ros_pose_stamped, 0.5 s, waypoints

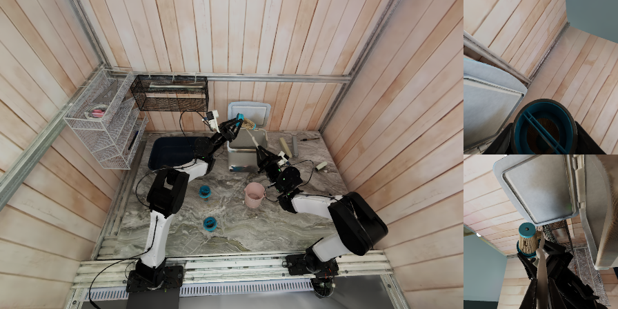R 400 -127 261, 91 38 19, 4 37 -93, 9. L 505 -45 327, 44 -76 48, -82 -13 55, 56. Camera -92 52 865, 61 -8 -79, -9 -100 3
right_pose: {position: {x: 0.3997, y: -0.1267, z: 0.2605}, orientation: {x: -0.465, y: 0.436, z: -0.316, w: 0.703}}
right_gripper: {position: 0.0089}
left_pose: {position: {x: 0.5054, y: -0.0447, z: 0.3267}, orientation: {x: 0.502, y: -0.092, z: 0.561, w: 0.652}}
left_gripper: {position: 0.0564}

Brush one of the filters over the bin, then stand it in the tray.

right_pose: {position: {x: 0.3978, y: -0.1202, z: 0.2535}, orientation: {x: -0.489, y: 0.428, z: -0.320, w: 0.689}}
right_gripper: {position: 0.0000}
left_pose: {position: {x: 0.5061, y: -0.0412, z: 0.3368}, orientation: {x: 0.485, y: -0.050, z: 0.560, w: 0.669}}
left_gripper: {position: 0.0157}
